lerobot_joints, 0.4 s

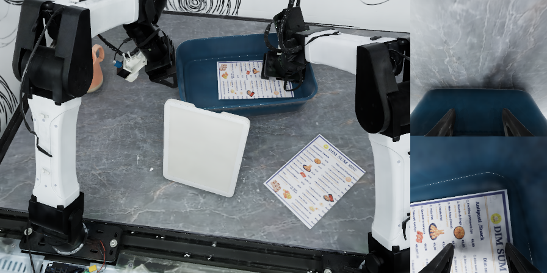R joints 22 132 97 -27 5 21, 509 -110 22, 47 10 -88, 3 -99 -10, 63. L joints -11 125 99 -56 18 -115, 432 170 61, 6 -34 -94, 97 23 -1, 55. Camera -141 9 708, 52 7 -85, 13 -99 0
{"right_j1.pos": 22.0, "right_j2.pos": 131.6, "right_j3.pos": 96.8, "right_j4.pos": -27.4, "right_j5.pos": 4.7, "right_j6.pos": 21.1, "right_grip.pos": 70, "left_j1.pos": -10.7, "left_j2.pos": 125.1, "left_j3.pos": 98.8, "left_j4.pos": -56.4, "left_j5.pos": 18.0, "left_j6.pos": -115.3, "left_grip.pos": 61}

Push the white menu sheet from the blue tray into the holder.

{"right_j1.pos": 21.0, "right_j2.pos": 132.1, "right_j3.pos": 96.7, "right_j4.pos": -26.6, "right_j5.pos": 5.5, "right_j6.pos": 21.2, "right_grip.pos": 71, "left_j1.pos": -10.7, "left_j2.pos": 125.1, "left_j3.pos": 98.8, "left_j4.pos": -56.4, "left_j5.pos": 18.0, "left_j6.pos": -115.3, "left_grip.pos": 61}
